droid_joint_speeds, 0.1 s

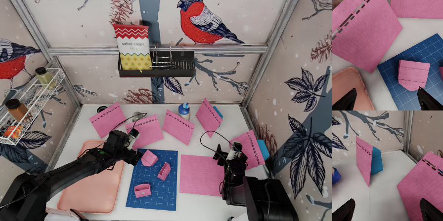R joints -2 88 9 67 8 5, 355 -341 113, 96 -17 -20, -19 -98 -7, 95. L joints -27 82 46 -13 0 4, 335 130 110, 58 -30 -76, -51 -86 -5, 91. Camera -86 -64 875, 67 4 -74, 4 -100 -2

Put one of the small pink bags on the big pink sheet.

[0.00, 0.00, 0.00, 0.00, 0.00, 0.00, 0.00, -0.20, 0.32, 0.53, -0.61, 0.04, -0.03, 0.05]
